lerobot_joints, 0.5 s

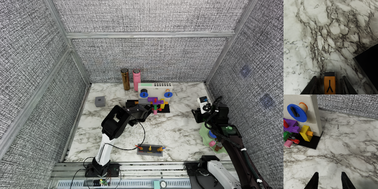R joints -1 49 43 -30 -13 -9, 291 -277 216, 79 20 -57, 24 -97 0, 36. L joints -39 124 78 -52 -44 -102, 349 178 14, 36 62 -70, 87 -50 1, 41. Camera -118 64 887, 63 0 -78, -1 -100 -1
{"right_j1.pos": -1.4, "right_j2.pos": 49.1, "right_j3.pos": 43.0, "right_j4.pos": -30.3, "right_j5.pos": -12.9, "right_j6.pos": -9.1, "right_grip.pos": 38, "left_j1.pos": -38.6, "left_j2.pos": 124.3, "left_j3.pos": 77.5, "left_j4.pos": -51.9, "left_j5.pos": -44.5, "left_j6.pos": -102.3, "left_grip.pos": 44}

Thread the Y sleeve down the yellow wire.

{"right_j1.pos": -1.4, "right_j2.pos": 49.1, "right_j3.pos": 43.0, "right_j4.pos": -30.3, "right_j5.pos": -12.9, "right_j6.pos": -9.1, "right_grip.pos": 39, "left_j1.pos": -38.6, "left_j2.pos": 124.5, "left_j3.pos": 78.0, "left_j4.pos": -52.2, "left_j5.pos": -44.7, "left_j6.pos": -102.6, "left_grip.pos": 0}
